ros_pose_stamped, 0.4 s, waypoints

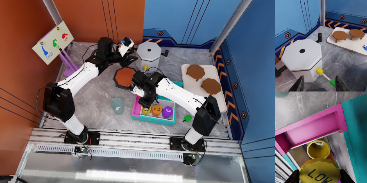R 200 -59 139, 6 3 -100, 88 -47 3, 58. L 420 34 274, 49 -81 -33, -86 -51 -2, 49. Camera -141 -9 913, 46 1 -89, 6 -100 2
right_pose: {position: {x: 0.2000, y: -0.0586, z: 0.1390}, orientation: {x: -0.858, y: -0.513, z: -0.033, w: 0.000}}
right_gripper: {position: 0.0585}
left_pose: {position: {x: 0.4204, y: 0.0339, z: 0.2738}, orientation: {x: 0.707, y: -0.410, z: 0.505, w: 0.278}}
left_gripper: {position: 0.0489}

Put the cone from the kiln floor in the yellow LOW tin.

right_pose: {position: {x: 0.1943, y: -0.0615, z: 0.1405}, orientation: {x: -0.858, y: -0.513, z: -0.017, w: 0.001}}
right_gripper: {position: 0.0550}
left_pose: {position: {x: 0.4756, y: 0.0454, z: 0.2740}, orientation: {x: 0.634, y: -0.403, z: 0.566, w: 0.340}}
left_gripper: {position: 0.0503}
